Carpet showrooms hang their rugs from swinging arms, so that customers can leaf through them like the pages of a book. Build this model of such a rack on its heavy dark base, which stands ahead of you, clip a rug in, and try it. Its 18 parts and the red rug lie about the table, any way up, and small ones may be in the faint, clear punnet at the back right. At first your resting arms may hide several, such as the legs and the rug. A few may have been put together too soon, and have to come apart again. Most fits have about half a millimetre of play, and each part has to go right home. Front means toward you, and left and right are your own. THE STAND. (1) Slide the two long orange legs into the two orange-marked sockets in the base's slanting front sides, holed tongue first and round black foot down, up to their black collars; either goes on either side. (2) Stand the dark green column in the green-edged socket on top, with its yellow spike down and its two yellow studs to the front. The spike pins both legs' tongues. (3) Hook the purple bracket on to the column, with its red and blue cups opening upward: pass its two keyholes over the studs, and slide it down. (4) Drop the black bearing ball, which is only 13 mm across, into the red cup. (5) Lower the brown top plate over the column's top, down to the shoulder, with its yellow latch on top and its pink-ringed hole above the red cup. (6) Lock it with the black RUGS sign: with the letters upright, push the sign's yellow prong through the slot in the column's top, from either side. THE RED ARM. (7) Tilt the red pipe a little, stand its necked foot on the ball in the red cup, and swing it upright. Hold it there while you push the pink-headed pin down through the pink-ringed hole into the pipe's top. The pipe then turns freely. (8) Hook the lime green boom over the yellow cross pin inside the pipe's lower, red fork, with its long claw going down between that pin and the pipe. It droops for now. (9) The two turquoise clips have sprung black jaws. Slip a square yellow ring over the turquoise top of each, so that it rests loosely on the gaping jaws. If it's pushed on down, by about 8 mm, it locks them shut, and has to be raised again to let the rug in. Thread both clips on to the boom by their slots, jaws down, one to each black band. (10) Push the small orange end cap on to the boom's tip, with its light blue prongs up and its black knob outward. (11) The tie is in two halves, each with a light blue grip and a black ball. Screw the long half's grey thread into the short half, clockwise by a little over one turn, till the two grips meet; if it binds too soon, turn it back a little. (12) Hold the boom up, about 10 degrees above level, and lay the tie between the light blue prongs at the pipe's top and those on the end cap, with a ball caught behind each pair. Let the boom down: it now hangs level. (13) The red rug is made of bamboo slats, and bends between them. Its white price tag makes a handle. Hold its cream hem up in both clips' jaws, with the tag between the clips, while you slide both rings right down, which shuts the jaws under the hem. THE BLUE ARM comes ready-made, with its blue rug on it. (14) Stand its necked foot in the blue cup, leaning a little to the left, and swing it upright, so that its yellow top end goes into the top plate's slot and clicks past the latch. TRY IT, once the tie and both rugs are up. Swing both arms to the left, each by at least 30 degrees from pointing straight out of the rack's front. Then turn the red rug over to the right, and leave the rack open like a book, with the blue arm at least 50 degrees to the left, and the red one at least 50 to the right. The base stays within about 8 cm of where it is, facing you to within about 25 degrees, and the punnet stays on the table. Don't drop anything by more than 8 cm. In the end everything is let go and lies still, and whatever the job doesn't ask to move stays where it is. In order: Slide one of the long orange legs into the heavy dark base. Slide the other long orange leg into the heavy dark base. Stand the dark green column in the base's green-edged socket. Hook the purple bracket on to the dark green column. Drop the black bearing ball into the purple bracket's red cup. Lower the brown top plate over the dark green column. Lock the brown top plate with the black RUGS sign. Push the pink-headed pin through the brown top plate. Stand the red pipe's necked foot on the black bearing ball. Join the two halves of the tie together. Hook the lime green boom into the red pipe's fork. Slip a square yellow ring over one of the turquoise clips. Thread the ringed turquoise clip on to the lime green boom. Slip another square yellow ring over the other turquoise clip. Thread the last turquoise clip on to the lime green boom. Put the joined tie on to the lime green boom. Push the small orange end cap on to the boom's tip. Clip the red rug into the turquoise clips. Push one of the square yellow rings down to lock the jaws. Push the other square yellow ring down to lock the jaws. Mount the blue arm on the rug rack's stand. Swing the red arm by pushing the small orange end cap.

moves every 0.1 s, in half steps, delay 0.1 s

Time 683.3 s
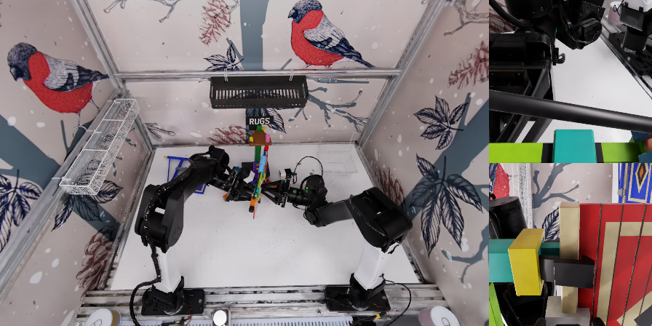C549 R513675368403502526502600500026 L509669355591533476474499403026

L495530498498498510490
L493536497496498514490
L491542496494498517490
L489550495494498519490
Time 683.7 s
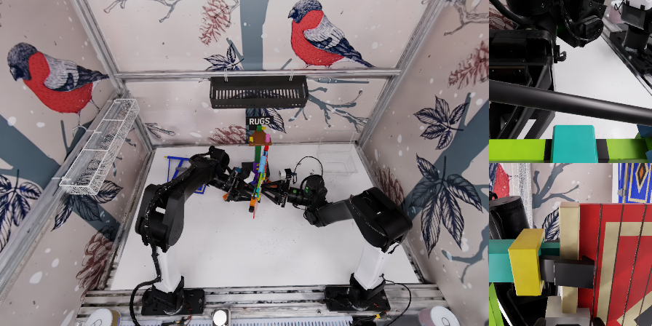C549 R513675368403502526502600500026 L509670355591533476474500403026

L488558497494496524490
L486566496493496525490
R500494500 L486570496494496528490
R500492500 L485574495493496530490
